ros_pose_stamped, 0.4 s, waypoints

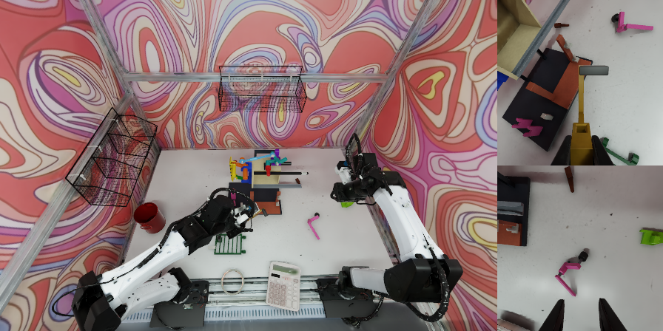R 284 -291 211, 36 14 -92, 8 -99 -12, 29. L 211 67 189, 47 -60 -65, -87 -42 -26, 16. Camera -123 65 890, 64 -2 -77, -2 -100 1
right_pose: {position: {x: 0.2837, y: -0.2906, z: 0.2114}, orientation: {x: -0.980, y: -0.027, z: -0.187, w: 0.068}}
right_gripper: {position: 0.0292}
left_pose: {position: {x: 0.2106, y: 0.0669, z: 0.1885}, orientation: {x: 0.738, y: -0.528, z: 0.403, w: 0.115}}
left_gripper: {position: 0.0159}

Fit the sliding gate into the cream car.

right_pose: {position: {x: 0.3101, y: -0.3138, z: 0.2011}, orientation: {x: -0.976, y: 0.006, z: -0.216, w: 0.024}}
left_pose: {position: {x: 0.2516, y: 0.0376, z: 0.1909}, orientation: {x: 0.817, y: -0.399, z: 0.379, w: 0.171}}
left_gripper: {position: 0.0000}
